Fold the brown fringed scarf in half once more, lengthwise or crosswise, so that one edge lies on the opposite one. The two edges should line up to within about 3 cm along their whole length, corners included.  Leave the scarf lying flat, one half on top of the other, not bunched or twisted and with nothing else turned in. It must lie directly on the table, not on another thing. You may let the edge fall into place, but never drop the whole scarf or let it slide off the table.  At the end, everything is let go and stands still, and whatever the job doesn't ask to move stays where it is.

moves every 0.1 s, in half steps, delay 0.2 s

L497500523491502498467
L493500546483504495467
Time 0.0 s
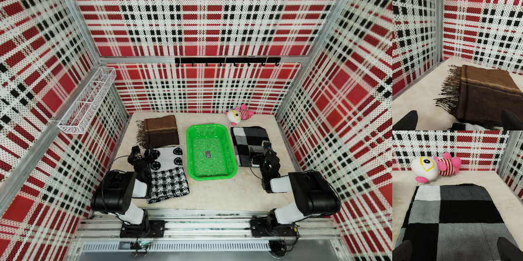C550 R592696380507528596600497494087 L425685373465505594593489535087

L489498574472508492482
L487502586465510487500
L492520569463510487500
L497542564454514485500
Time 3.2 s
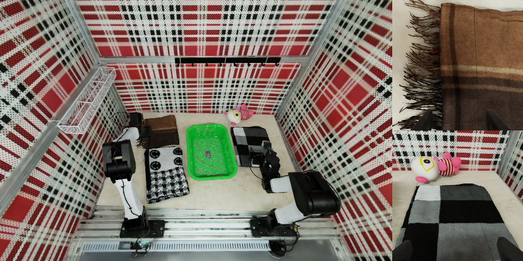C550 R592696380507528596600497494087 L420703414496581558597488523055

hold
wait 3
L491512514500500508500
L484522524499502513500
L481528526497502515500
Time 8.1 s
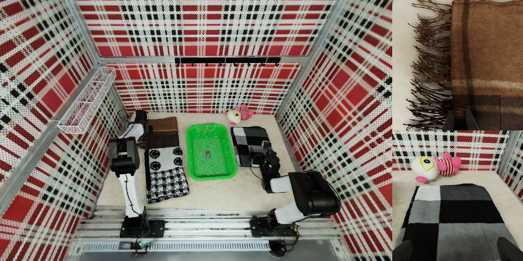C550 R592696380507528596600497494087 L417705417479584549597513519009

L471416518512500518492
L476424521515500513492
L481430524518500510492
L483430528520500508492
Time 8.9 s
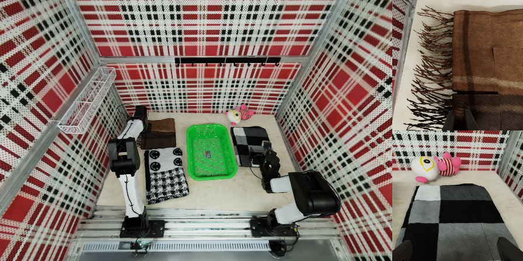C550 R592696380507528596600497494087 L414699416471584546596524517009

L492460520515498503492
L493480516511498502492
L494494511506498501492
L495500507
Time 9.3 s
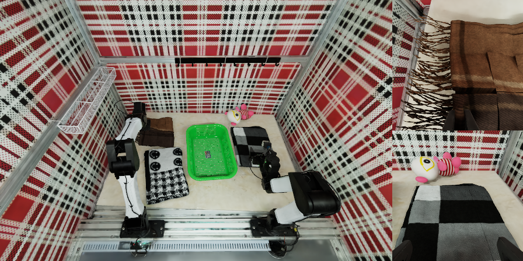C550 R592696380507528596600497494087 L414691418470580551595525517009

L497502505
L496504503
L498504502
L498504500
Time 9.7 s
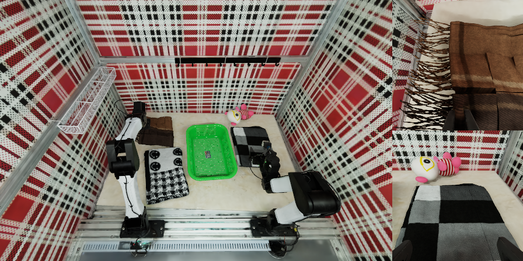C550 R592696380507528596600497494087 L414690419469579553595525518009

L498506500
L498506498
L498506500
L500506500
L500506500
L502506500
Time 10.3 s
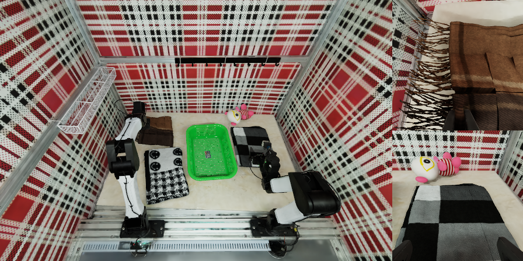C550 R592696380507528596600497494087 L413690419469579553595525518009

L502506500
L513502501497498507492
L526498505497498515492
L546496507493498526492
L567502507491500535492
L577518507487500537492
L574534501483498538492
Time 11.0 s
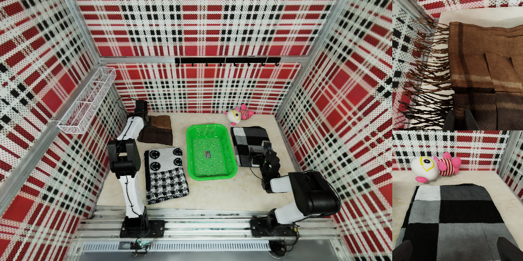C550 R592696380507528596600497494087 L416686421462575555593532520009

L560544496481494539492
L550544494481492539492
L547544492485492538492
L551550491485494536492
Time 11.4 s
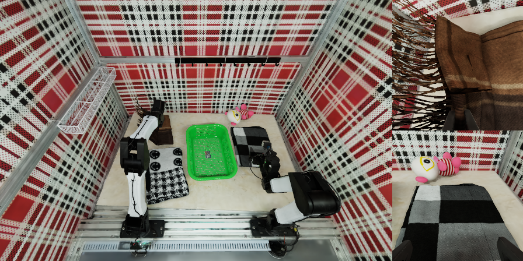C550 R592696380507528596600497494087 L430687425451569554586548516009

L555562491484496532492
L555572491484496530492
L549576490483496526492
L542572487484496522492
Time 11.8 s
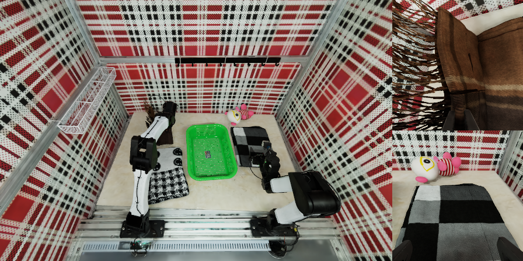C550 R592696380507528596600497494087 L438689427440561553577561517009

L531564483484496520492
L525554481485496515492
L523552481484496513492
L523556481484498511492
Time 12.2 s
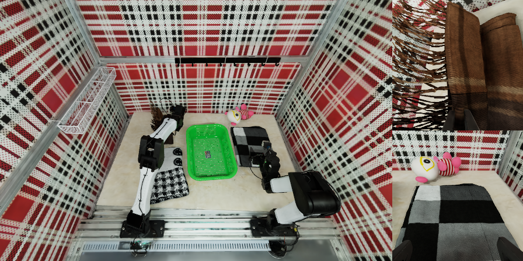C550 R592696380507528596600497494087 L445695428435556551572567517009

L520556479484498510492
L518558478484500510492
L518558478483500508492
L518558478483500508492
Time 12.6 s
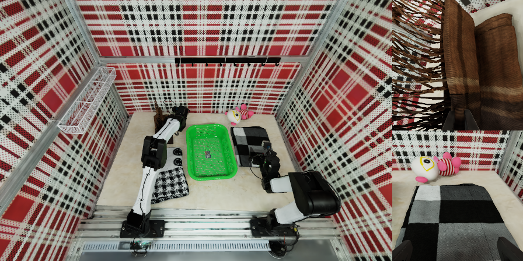C550 R592696380507528596600497494087 L448697429433554551570569519009

L518560478483500508492
L516560478483500508492
L512556477481500508492
L507554476481500508492
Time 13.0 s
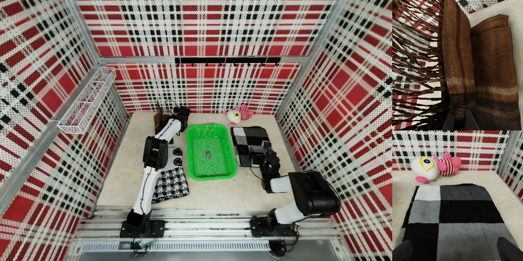C550 R592696380507528596600497494087 L449697429433554551570569519009

L505552476481500506492
L505552476481502506492
L505552476481502506492
L505550476483502506492
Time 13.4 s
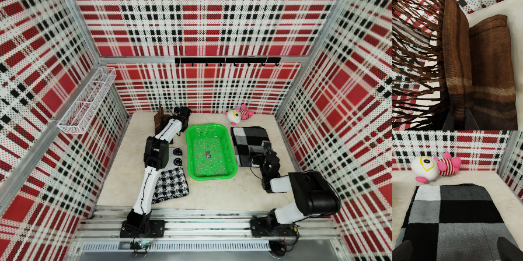C550 R592696380507528596600497494087 L450698429432554551569569519009

L501546477483500506492
L496538480485500505492
L493522485491500504492
L493500493
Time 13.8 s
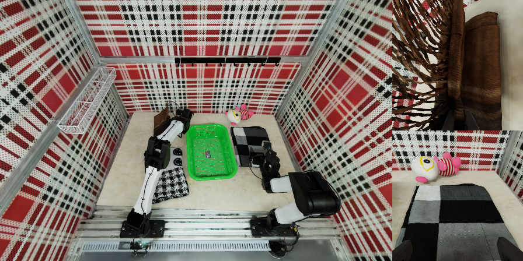C550 R592696380507528596600497494087 L452703428432555549568571515009

L495484503
L498472511508500498492
L498472511508500498492
L498472511508500498492
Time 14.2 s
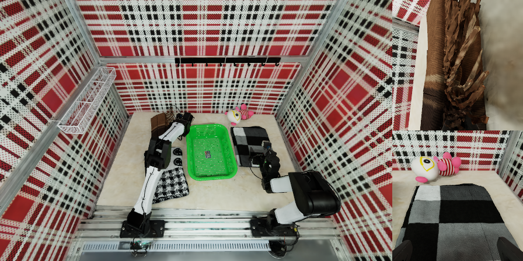C550 R592696380507528596600497494087 L452708425431556545567574510009

L498472511508500498492
L498472511508500498492
L500474510508500498492
L500474508506500499492
L502476508506500499492
L501482506
L502492502
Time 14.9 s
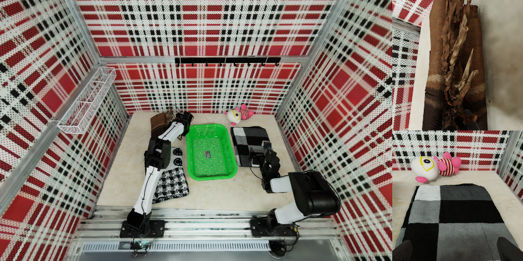C550 R592696380507528596600497494087 L451706426431556546567573512009

hold
L502504500
L502504500
L502504500
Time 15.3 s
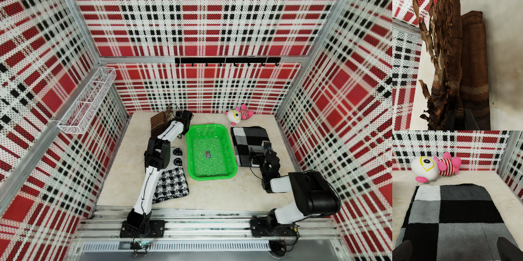C550 R592696380507528596600497494087 L451704427431555547567573513009

L502504500
L502506498
L502506498
L502506498
L502506498
L521488492502502491522
L538470486505504485522
L550438467509504474517
L563414450511506465500
L559414439509506465500
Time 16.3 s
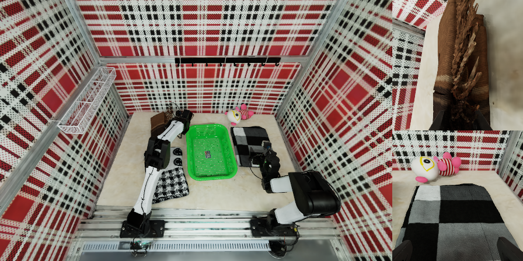C550 R592696380507528596600497494087 L452701426432555548569571515029

L549428441508506468500
L532464448501504473500
L522496457494502479500
L514520471491502486500
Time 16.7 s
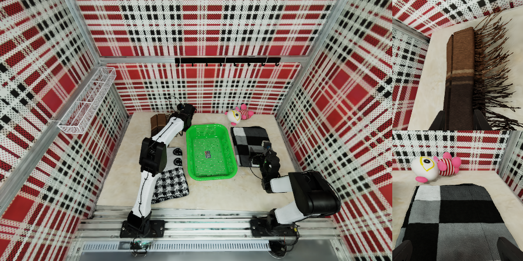C550 R592696380507528596600497494087 L460682419442558557578560519029

L514530479490502490500
L513530483490502492500
L514524487492502491500
L514522487493502493500
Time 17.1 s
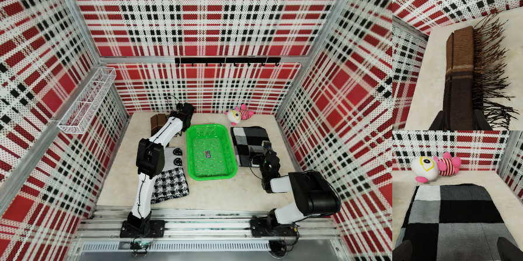C550 R592696380507528596600497494087 L460680416444561557581556519029

L514522487493502493500
L510520488493502495500
L506514491495500497500
L501506496
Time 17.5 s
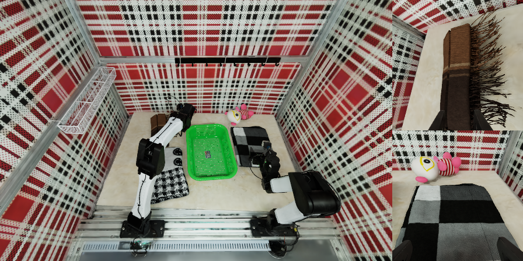C550 R592696380507528596600497494087 L461682416446563556582555518029

hold
hold
hold
hold
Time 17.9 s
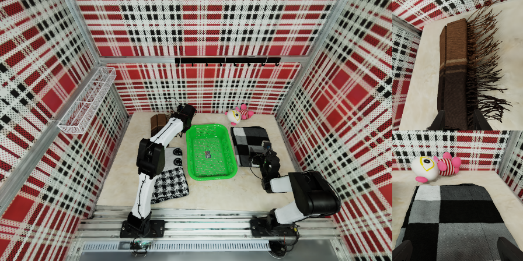C550 R592696380507528596600497494087 L462684415447565555583554517029

hold
hold
hold
hold
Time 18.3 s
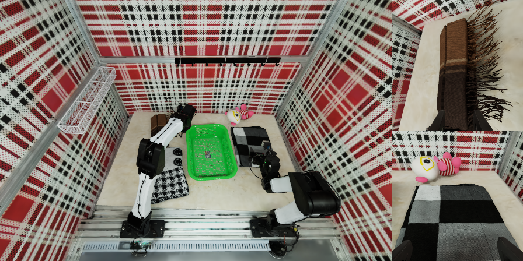C550 R592696380507528596600497494087 L462684415447565555583554517029

hold
hold
hold
hold
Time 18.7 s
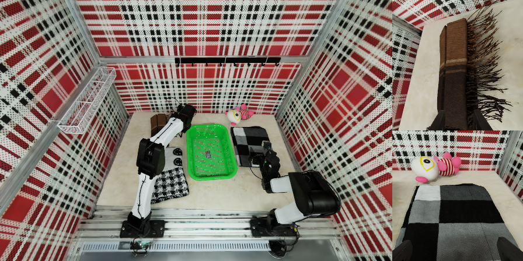C550 R592696380507528596600497494087 L462684415447565555583554517029

hold
hold
hold
hold
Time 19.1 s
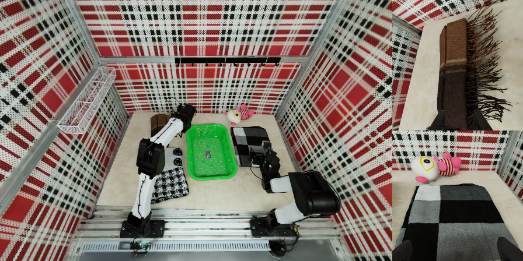C550 R592696380507528596600497494087 L462684415447565555583554517029

done
